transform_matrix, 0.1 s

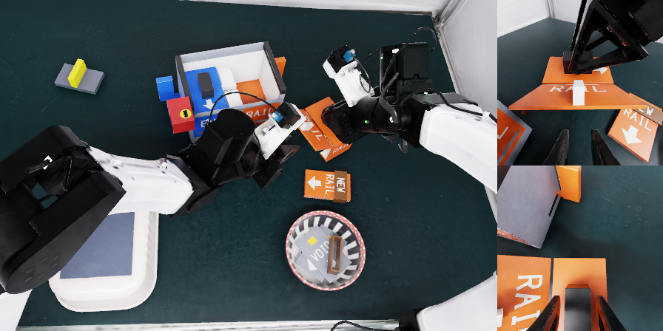R 405 -234 87, 52 29 -81, 49 -87 0, 34. L 354 -146 67, 45 -81 -39, -87 -49 1, 20. Camera 1 2 714, 43 -10 -90, -5 -99 9
right matrix: 0.702 0.491 0.516 0.405 0.398 -0.871 0.287 -0.234 0.591 0.004 -0.807 0.087; gripper: 0.034
left matrix: 0.195 -0.872 0.449 0.354 -0.335 -0.489 -0.805 -0.146 0.922 0.007 -0.387 0.067; gripper: 0.020

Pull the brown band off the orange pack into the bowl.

right matrix: 0.709 0.485 0.512 0.394 0.393 -0.875 0.284 -0.241 0.585 0.000 -0.811 0.100
left matrix: 0.221 -0.899 0.378 0.334 -0.319 -0.432 -0.843 -0.116 0.921 0.066 -0.383 0.090; gripper: 0.026
